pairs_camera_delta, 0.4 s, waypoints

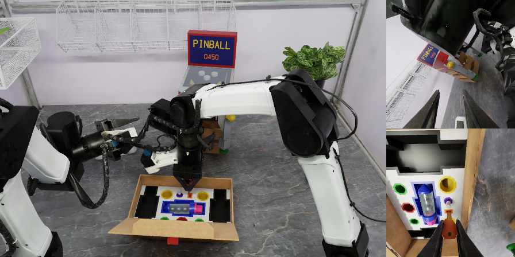R -11 140 839, -2 81 59, 10 -59 80, 23. L -142 -1 838, 81 -35 47, 30 94 18, 39. Camera 678, 0 -81 -58

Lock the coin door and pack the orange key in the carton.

R: position x=+4 y=+13 z=+8 rotation rx=-1.1 ry=+1.0 rz=-1.3 grip=-11 | L: rotation rx=+0.1 ry=+0.0 rz=+0.0 grip=+1
